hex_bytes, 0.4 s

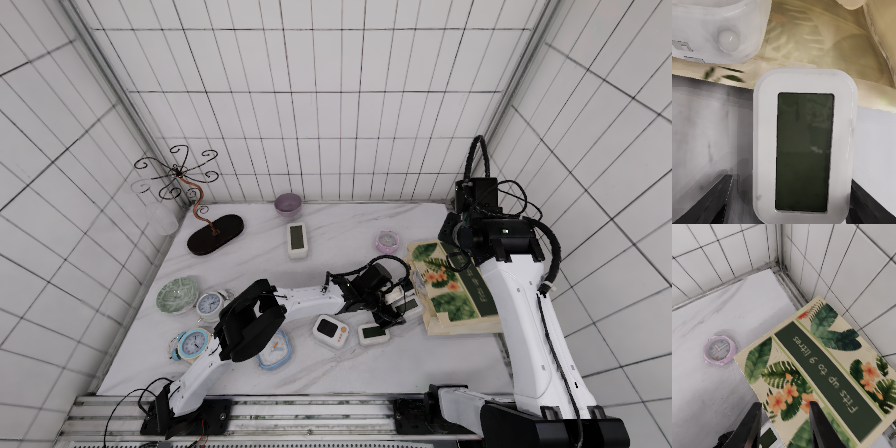R 303 485 383, 35 72 60, 87 0 -50, 33. L 186 777 315, 73 69 2, 22 -20 -95, 73. Camera 800, 0 76 65, 100 0 0

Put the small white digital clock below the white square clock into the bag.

800800800800800800A497FC8017FB8097FF7FA994
